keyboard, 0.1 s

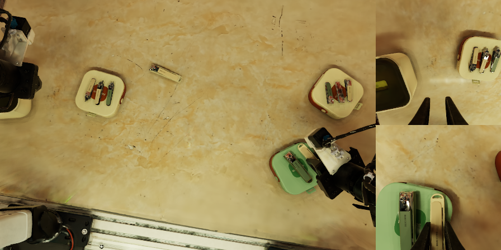R 296 721 49, -29 87 40, 78 -2 62, 17. L -332 628 204, 3 98 18, 99 0 -16, 19. Camera 767, 0 98 18, 100 0 0

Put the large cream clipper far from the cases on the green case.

R> x17
